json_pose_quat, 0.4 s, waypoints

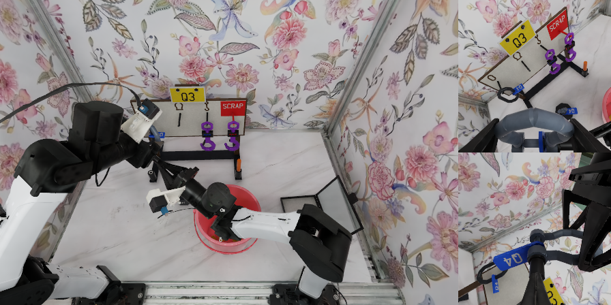R 256 124 362, 53 77 35, 13 -48 87, 0. L 289 149 442, 82 -24 -53, -48 -79 -38, 75. Camera -130 -55 880, 64 0 -77, 0 -100 1
{"right": {"position": [0.256, 0.124, 0.362], "rotation": [0.090, 0.271, 0.503, 0.816], "gripper": 0.000}, "left": {"position": [0.289, 0.149, 0.442], "rotation": [0.044, -0.813, 0.321, -0.485], "gripper": 0.075}}

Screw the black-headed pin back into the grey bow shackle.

{"right": {"position": [0.256, 0.124, 0.366], "rotation": [-0.208, 0.421, 0.371, 0.801]}, "left": {"position": [0.285, 0.141, 0.439], "rotation": [0.028, -0.813, 0.327, -0.481], "gripper": 0.033}}
